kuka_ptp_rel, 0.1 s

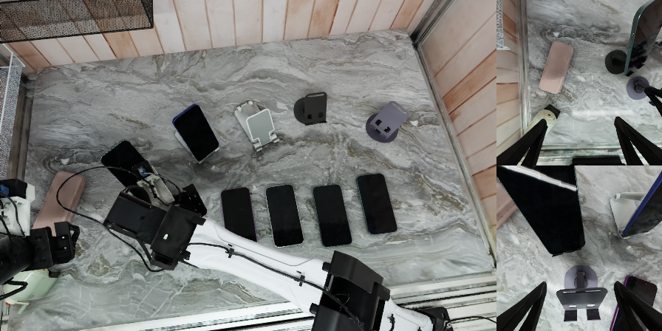R joints 62 135 119 -49 20 36, 316 157 97, 48 19 -86, 36 -93 -1, 93. L joints 17 69 59 -56 7 15, 271 363 173, 41 0 -91, 0 -100 0, 93. Camera 151 2 771, 33 -4 -94, -13 -99 -1

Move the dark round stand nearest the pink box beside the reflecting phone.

R: PTP_REL {A1 0.01, A2 0.05, A3 0.05, A4 0.00, A5 -0.01, A6 0.00}
R: GRIP(93.2)
